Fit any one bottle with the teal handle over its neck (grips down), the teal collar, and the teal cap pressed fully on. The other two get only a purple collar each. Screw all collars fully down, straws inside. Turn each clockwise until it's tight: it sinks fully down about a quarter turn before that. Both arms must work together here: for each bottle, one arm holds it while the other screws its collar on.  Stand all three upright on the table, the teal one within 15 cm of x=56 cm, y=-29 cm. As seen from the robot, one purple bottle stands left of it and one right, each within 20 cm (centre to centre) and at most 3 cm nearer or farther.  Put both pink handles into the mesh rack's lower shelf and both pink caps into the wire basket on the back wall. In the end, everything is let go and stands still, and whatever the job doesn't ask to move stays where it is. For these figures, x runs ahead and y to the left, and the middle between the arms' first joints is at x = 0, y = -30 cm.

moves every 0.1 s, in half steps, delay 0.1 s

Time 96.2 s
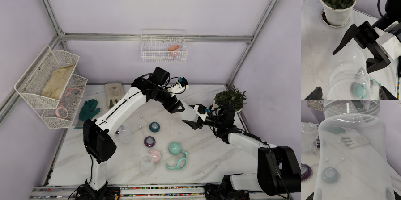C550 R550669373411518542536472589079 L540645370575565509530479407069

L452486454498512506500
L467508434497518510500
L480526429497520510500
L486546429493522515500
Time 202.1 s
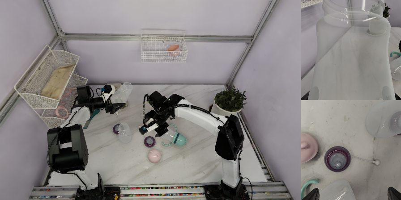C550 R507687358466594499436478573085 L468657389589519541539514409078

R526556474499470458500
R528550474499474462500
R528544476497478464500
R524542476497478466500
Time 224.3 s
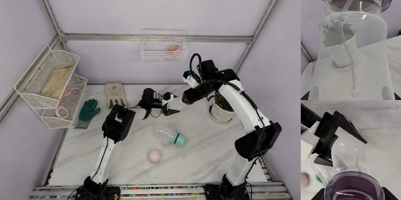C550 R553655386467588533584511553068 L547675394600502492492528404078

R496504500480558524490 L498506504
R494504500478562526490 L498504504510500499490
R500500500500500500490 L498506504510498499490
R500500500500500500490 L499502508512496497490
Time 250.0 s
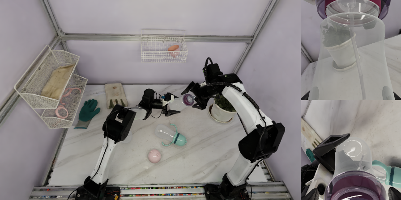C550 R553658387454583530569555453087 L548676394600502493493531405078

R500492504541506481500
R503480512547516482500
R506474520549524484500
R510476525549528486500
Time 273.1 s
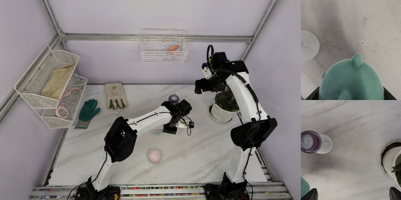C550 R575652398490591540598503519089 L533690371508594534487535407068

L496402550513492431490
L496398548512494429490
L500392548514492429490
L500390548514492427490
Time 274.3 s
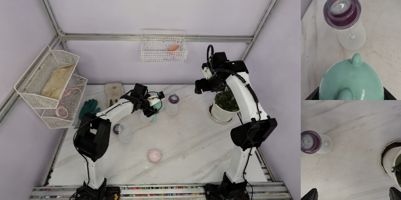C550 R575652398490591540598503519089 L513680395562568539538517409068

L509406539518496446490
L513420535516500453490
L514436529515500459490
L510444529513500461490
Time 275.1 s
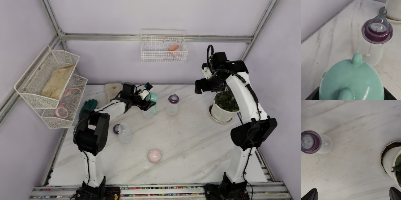C550 R575652398490591540598503519089 L508678406576547545551499414068

L511442513516502479490
L505448514516502479490
L503452514514502479490
L507448509517502481490
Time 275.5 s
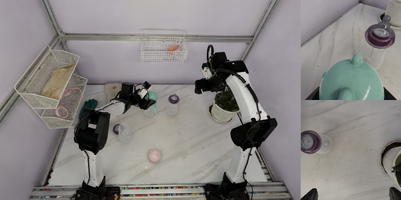C550 R575652398490591540598503519089 L507678408578542546552495415068

L510444505517504485490
L514440501519504486490
L516440501519506488490
L514444501519506490490
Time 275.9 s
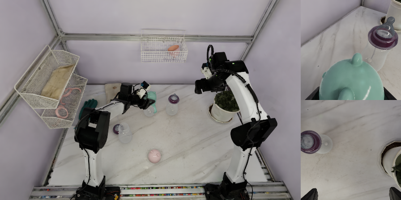C550 R575652398490591540598503519089 L506678409579540547553493416068

L514444499519506492490
L512448499517504493490
L510456499514502495490
L508462497512502497490
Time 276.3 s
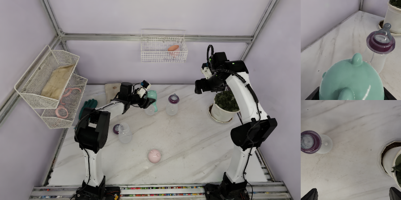C550 R575652398490591540598503519089 L507676410581536547552494415068

L506468496508502497490
L504474496506502500490
L504484496
L502496498
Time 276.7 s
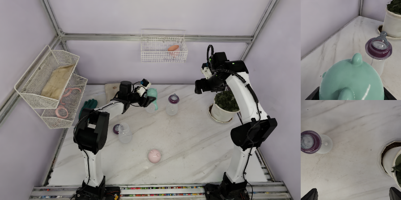C550 R575652398490591540598503519089 L507672409582533548551497414068

hold
L500504500
L500504500
L500504500
L500504500
L500504500
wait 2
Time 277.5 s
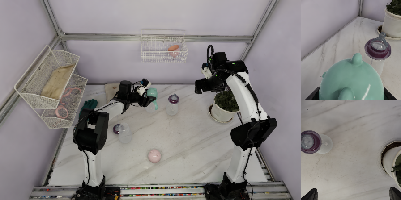C550 R575652398490591540598503519089 L507671409582533548551497414068

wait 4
L500508504
L500518504
L500526504
L500534502
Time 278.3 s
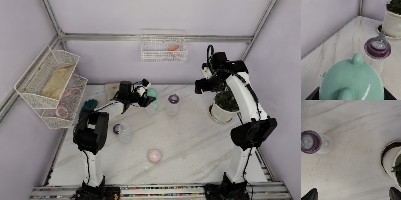C550 R575652398490591540598503519089 L507672409582533548551497414068

L500542502
L500546500
L500550502
L500552502
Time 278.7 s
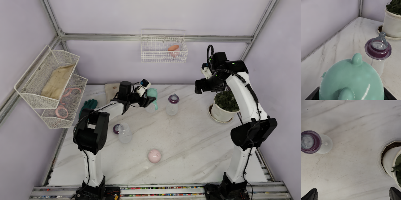C550 R575652398490591540598503519089 L508672409582532548551499414068

L500552502
L500554500
L500552500
L500546500
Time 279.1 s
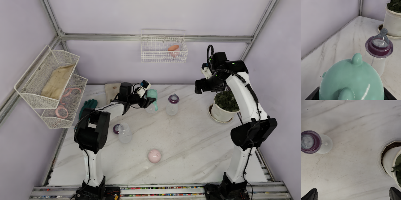C550 R575652398490591540598503519089 L508674409582532548551499414068

L498542500
L498540500
L498538500
L498540500
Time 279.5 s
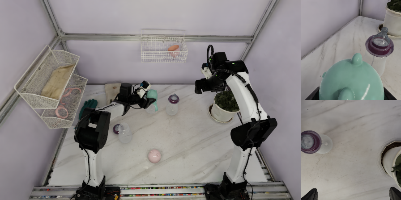C550 R575652398490591540598503519089 L508675409582531548551499414068

L498540500
L498536498
L498522500
L498504502
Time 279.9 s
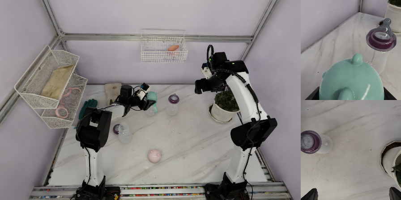C550 R575652398490591540598503519089 L508679409582533548551497414068

L498504500
L498504500
L498504500
L498504500
L498504500
hold
L500504500
L500504500
L500504500
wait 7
L500504500500498500525
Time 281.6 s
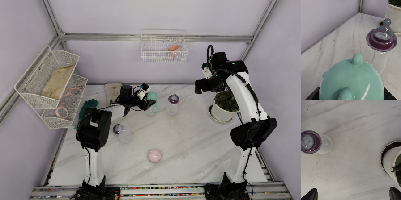C550 R575652398490591540598503519089 L508679409582532548551498414068

L498502500500498500525
L500504500500498500522
L502498498
L502494498
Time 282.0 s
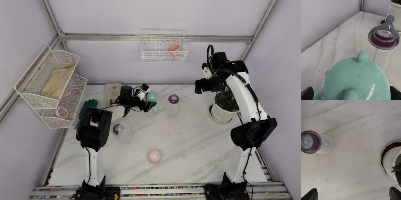C550 R575652398490591540598503519089 L507680410581533549552498415091

L502492498
L502492498
L502492498
L502492498
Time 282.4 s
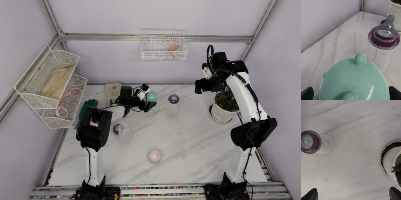C550 R575652398490591540598503519089 L507680409581533549552498415091

L502494498
L502494498
L502494498
L502494498
L502494498
L502494498
L502494498
L502494498
L500494498
L500496500
L500496500
L500496500
L500496500
L498496500
L500496500
L500496500
L500496500
L498496500
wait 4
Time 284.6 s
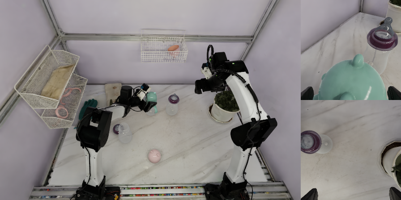C550 R575652398490591540598503519089 L508680409581533548552498415091

hold
L481492487
L460482477
L443470462
L427462464
L435474467
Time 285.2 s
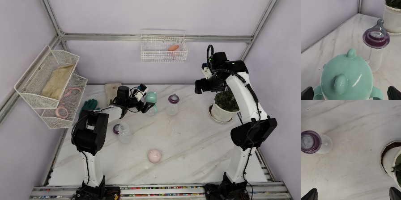C550 R575652398490591540598503519089 L503676405582531549552498414091

L443470464
L446466458492504503500
L463478437487504511500
L483494419483502517500
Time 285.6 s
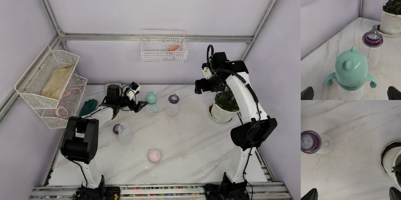C550 R575652398490591540598503519089 L494667400581530550552500415091

L501516432481502518500
L509546435478502522500
L517566436474500526500
L522576422472500530500
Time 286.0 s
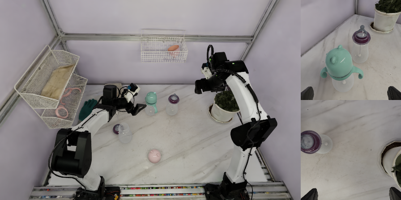C550 R575652398490591540598503519090 L493663389580537547551501414091

L513558439478498526500
L509552439482498528500
L509554437482496530500
L512562425479496534500
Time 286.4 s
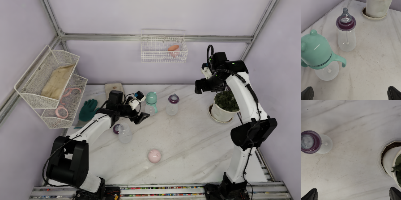C550 R575652398490591540598503519090 L498668378577548542549499413091

L511552439482498528500
L503552442482496530492
L501558436480496532492
L504562423479496534495
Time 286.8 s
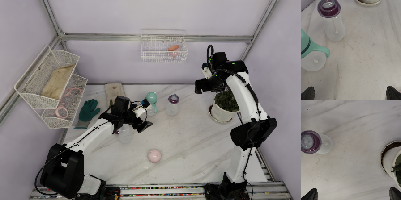C550 R575652398490591540598503519090 L502673368571559538547500412086

L503552436480498530500
L495554438480496530500
L493560434478494532500
L494564422477494534500
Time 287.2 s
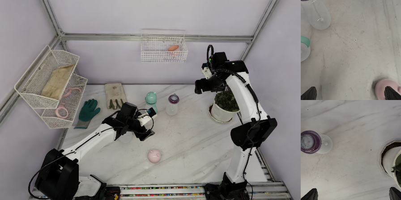C550 R575652398490591540598503519090 L506677357565569532545500411084

L495554434480496530500
L489554439480494530500
L485556439480492532500
L485558435480492532500
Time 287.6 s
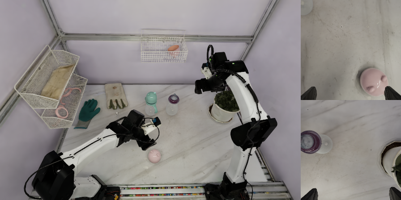C550 R575652398490591540598503519090 L508683346557578526543499410084

L485554439482494530500
L481542461486492523500
L479536470490492523500
L480532474490492521500
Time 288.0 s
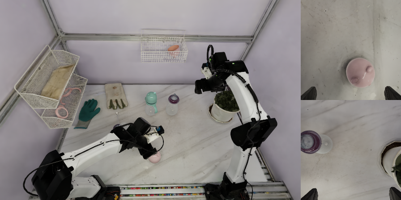C550 R575652398490591540598503519090 L509688337550584521542497409084

L482532471492494521500
L480532474491494519500
L480530478491496519500
L480528480491496517500
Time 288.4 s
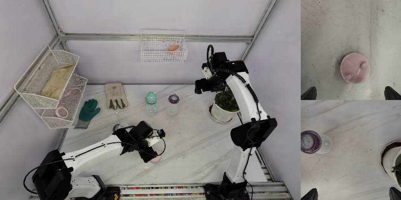C550 R575652398490591540598503519090 L509690333546587519543497410084

L482526481493496517500
L484526479493496517500
L482526481493496517500
L481522487493496515500
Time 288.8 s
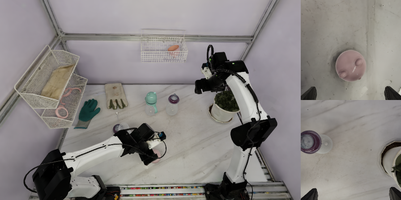C550 R575652398490591540598503519090 L509691331544588517543497410084

L479520494495496514500
L482520495495496512500
L482518495495496512500
L484518495495496512500
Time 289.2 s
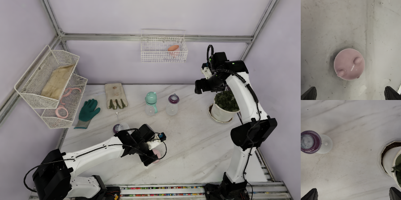C550 R575652398490591540598503519090 L509691330543589517543496410084

L486518495497498510500
L490514497497498508500
L494510498
L498506498
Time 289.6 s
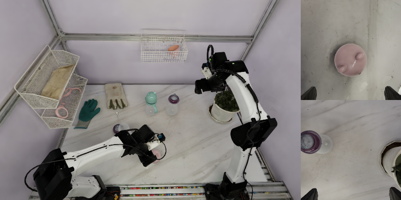C550 R575652398490591540598503519090 L507693330539591516545497411084

hold
hold
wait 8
L510514505
L517530511
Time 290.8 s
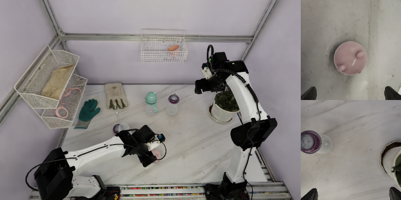C550 R575652398490591540598503519090 L507694330538591516545497411084

L525548514
L527550516
L527542516
L525526516506500494500
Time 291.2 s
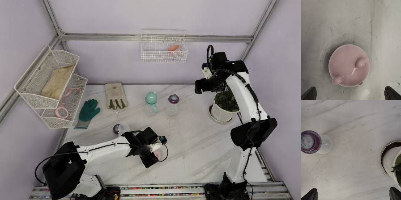C550 R575652398490591540598503519090 L509702330536592513545496411084

L521520516506500494500
L517518515506500496500
L515520511
L511518509
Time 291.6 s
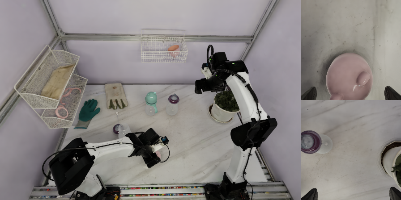C550 R575652398490591540598503519090 L512705332537592514544496410084

L511516507
L509516507
L509518507
L507516507
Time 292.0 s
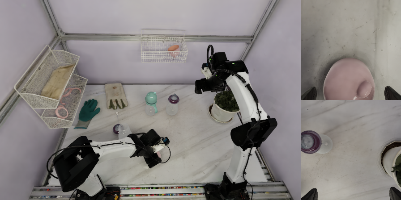C550 R575652398490591540598503519090 L513708333537592515544497410084

L504510506
L502504504
L500502504502498498495
L500504502502498498495
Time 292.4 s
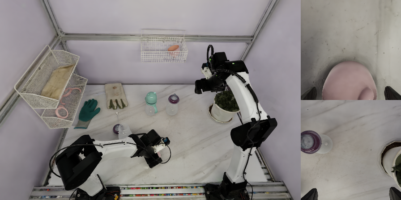C550 R575652398490591540598503519090 L514709333538591515544497410083

L498504502502498500490
L498502502502500500490
L500500502502500500490
L500500502500500500490
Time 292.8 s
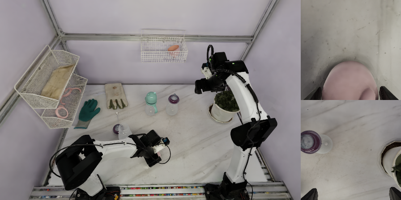C550 R575652398490591540598503519090 L514709333538591516545497411069

L500500500500500500490
L500500500500500500490
L500500500500500500495
L500500500500500500495
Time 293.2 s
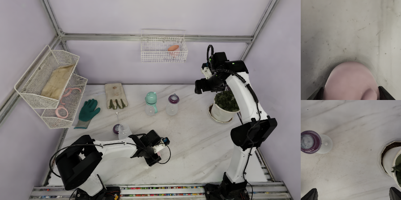C550 R575652398490591540598503519090 L514709333538591516545497411065

L500500500500500500495
L500500500500500500505
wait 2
L500480502
L500458504
L502424528507494493500
L504390552513490487500
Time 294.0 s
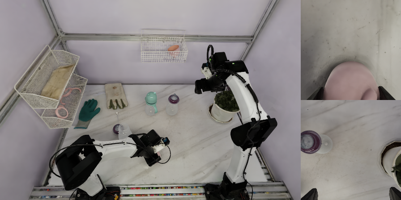C550 R575652398490591540598503519090 L514708333537592516545497411065

L502370580522484478500
L494368597524480478500
L486374599526478478500
L484374598528478480500
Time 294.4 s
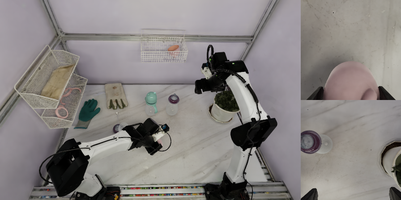C550 R575652398490591540598503519090 L515691345545585528553500415065

L484370598530480478500
L482364600532480477500
L482358602534480475500
L482356604536478475500
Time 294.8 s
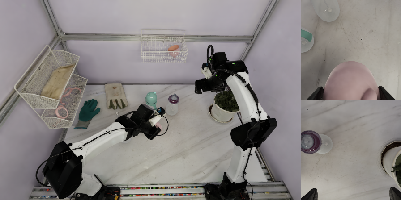C550 R575652398490591540598503519090 L512675360549575544563504423065

L484352606538478473500
L485352608538478473500
L485354612538478473500
L485360614538478473500
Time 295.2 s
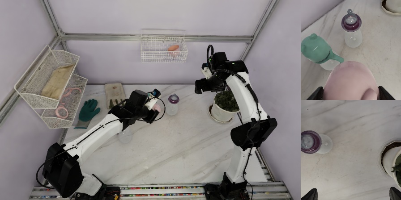C550 R575652398490591540598503519090 L509656375551561561572509431065

L483360612538478471500
L481356612540478471500
L479350610540478469500
L477346610542478469500
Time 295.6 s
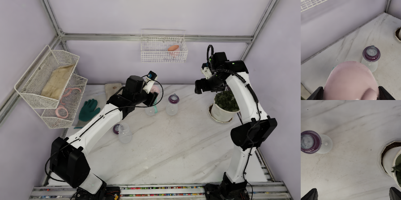C550 R575652398490591540598503519090 L507640391549545574580509441065

L473346611543478466500
L471348609543478466500
L468348607543478466500
L466346605543478466500
